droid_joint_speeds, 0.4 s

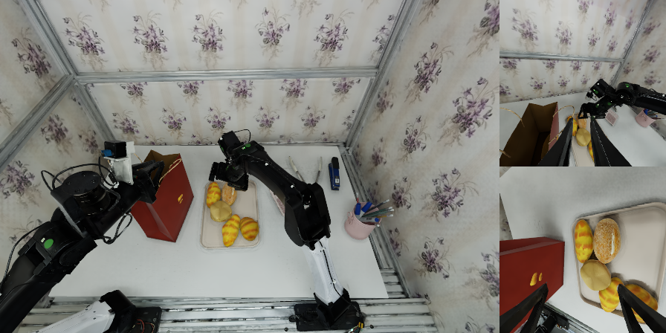R joints 33 125 117 -58 -12 43, 405 17 148, 22 40 -89, -6 -90 -42, 95. L joints -36 50 67 -25 -11 -11, 262 152 418, 91 -40 -13, -38 -91 16, 21. Camera -136 -67 862, 66 -1 -75, -2 -100 0

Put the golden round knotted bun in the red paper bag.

[0.40, 0.58, 0.84, -0.73, 0.77, -0.31, 0.00, 0.04, 0.01, 0.04, -0.05, 0.07, 0.00, 0.79]
